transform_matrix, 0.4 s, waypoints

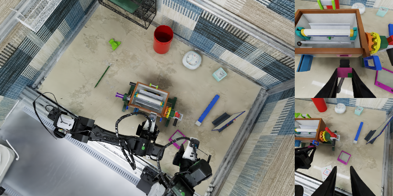R 215 -299 220, 62 23 -75, 28 -96 -6, 32. L 238 -105 112, 70 15 -69, 22 -98 0, 30. Camera 163 -126 1189, 16 9 -98, 53 -85 0
right matrix: 0.732 0.282 0.620 0.215 0.173 -0.957 0.232 -0.299 0.659 -0.062 -0.749 0.220; gripper: 0.032
left matrix: 0.676 0.217 0.704 0.238 0.153 -0.976 0.154 -0.105 0.721 0.003 -0.693 0.112; gripper: 0.030

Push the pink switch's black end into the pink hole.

right matrix: 0.733 0.282 0.619 0.215 0.173 -0.957 0.232 -0.299 0.658 -0.062 -0.750 0.220
left matrix: 0.677 0.216 0.704 0.238 0.155 -0.976 0.150 -0.105 0.720 0.007 -0.694 0.112; gripper: 0.000
